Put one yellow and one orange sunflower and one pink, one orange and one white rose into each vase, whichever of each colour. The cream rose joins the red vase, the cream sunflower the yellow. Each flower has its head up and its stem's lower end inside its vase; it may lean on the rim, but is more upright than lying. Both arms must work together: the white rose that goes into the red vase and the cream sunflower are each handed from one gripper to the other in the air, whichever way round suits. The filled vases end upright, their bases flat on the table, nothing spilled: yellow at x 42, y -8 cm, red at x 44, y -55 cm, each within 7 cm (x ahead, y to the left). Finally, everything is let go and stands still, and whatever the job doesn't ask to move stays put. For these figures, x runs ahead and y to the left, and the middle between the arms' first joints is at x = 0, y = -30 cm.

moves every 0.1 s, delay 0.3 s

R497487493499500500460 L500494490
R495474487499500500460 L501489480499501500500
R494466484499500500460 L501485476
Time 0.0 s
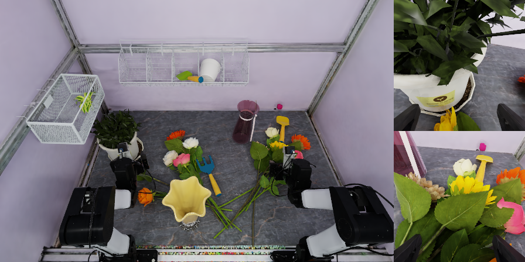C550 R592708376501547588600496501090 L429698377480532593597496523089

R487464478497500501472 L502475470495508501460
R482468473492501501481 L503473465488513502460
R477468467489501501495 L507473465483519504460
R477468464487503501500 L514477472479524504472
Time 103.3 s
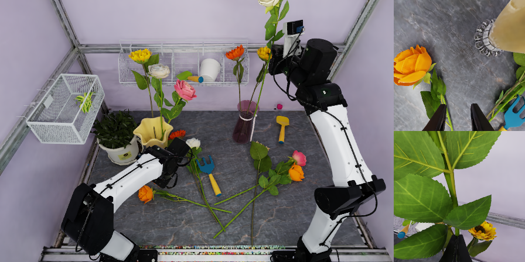C550 R560591410473502596596493527003 L466696350479592533550482584027

R495475497513497501498 L501506481489492501500
R496478496511498502498 L500504482490493502500
R497479496510498502498 L501505483490494502500
R498478495510498502498 L500505483490495503500
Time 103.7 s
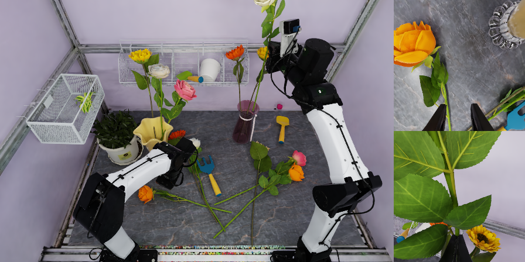C550 R557589412470496595595489530003 L471700348480596521540488591027

R498477495510498502498 L498504483490495503500
R498479495510499502498 L498503484491495503500
R498480496510499502498 L498503485491496503500
R498479495510499502498 L497502485491497504500
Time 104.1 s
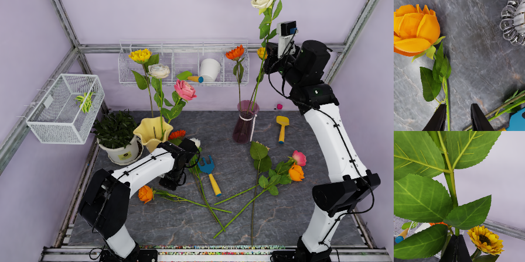C550 R556591414469496595594488531003 L474703346482597515534492594027

R499475493510499502498 L495500485492498505500
R499472491510499503498 L494498486493499505500
R500472491510499503498 L492496486494500505500
R500472491509499503498 L492496487494500505500
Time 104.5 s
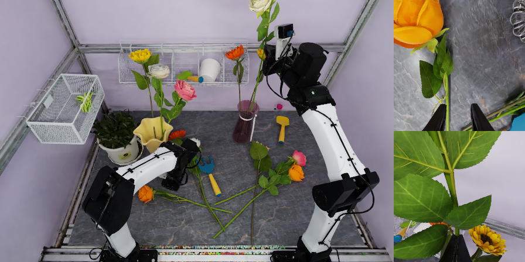C550 R556594415469496595594488531003 L475705345483598511530495595027

R500473491509499503498 L491496487494500506500
R499475491508499502498 L491496487494500506500
R501478492507499502498 L491497488495500505500
R501482493505500502498 L491499490496500505500
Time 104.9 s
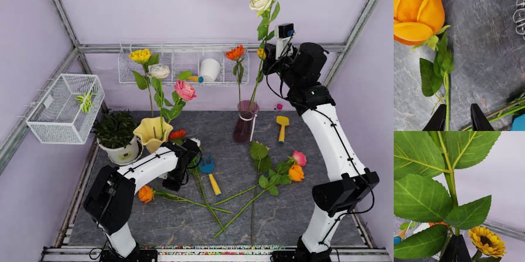C550 R556592415469494595594487531003 L476705345483598510529495595027

R502485493504500501498 L493499492497500504500
R501490494 L495499495498500503500
R502495496 L496499498
R501498497 L498500501
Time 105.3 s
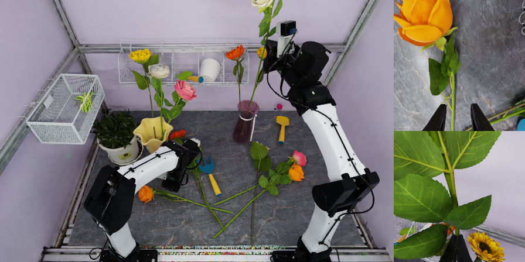C550 R556589415468489594594487530003 L475704343481598506529499596027

R501498497 L499500502
R501498497 L500500503
R501498497 L500500502
R501499498 L501500502
